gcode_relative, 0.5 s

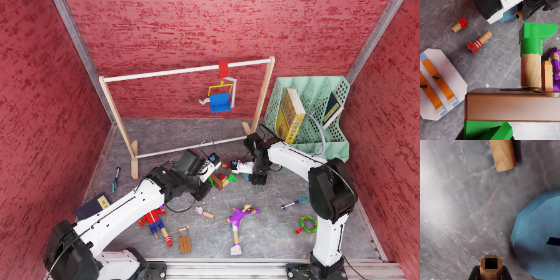R 340 -131 59, 3 4 -100, 96 -27 2, 15. L 254 74 187, 39 -44 -81, -73 -69 2, 24. Camera -119 73 890, 63 -1 -77, 0 -100 2

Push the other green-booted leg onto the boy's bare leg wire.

T1 G91 G1 X22.1 Y15.7 Z36.0 A10.1 B-14.6 C7.5 S0.0
T2 G91 G1 X0.0 Y0.0 Z0.0 A0.0 B0.0 C0.0 S0.0
